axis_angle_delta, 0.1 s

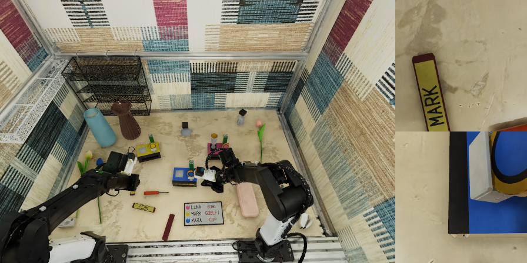R 265 -90 29, 7 69 -72, 99 -10 0, 0. L 265 216 73, 38 -14 -91, -20 -98 6, 41. Camera -116 -60 887, 62 -1 -78, -3 -100 -1

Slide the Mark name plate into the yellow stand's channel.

right position: 0.0 0.0 0.0
left position: -1.0 1.5 -1.8; rotation: 0.34 0.44 0.83 11.0; gripper: 4.2
